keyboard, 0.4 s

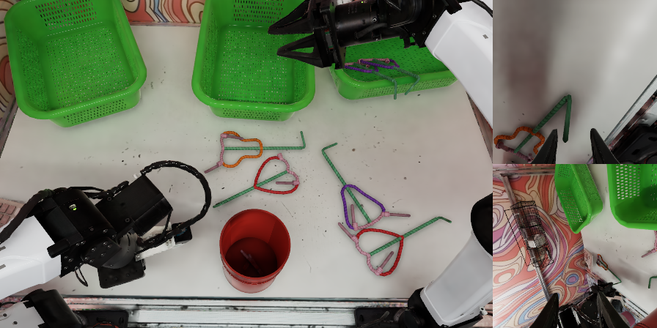R 67 390 415, -88 44 15, 41 89 -20, 38. L -191 635 136, -7 99 11, 30 13 -95, 30. Camera 690, 3 89 45, 100 -3 0

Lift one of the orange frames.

R> r1 L> a1 f10 w2 x1
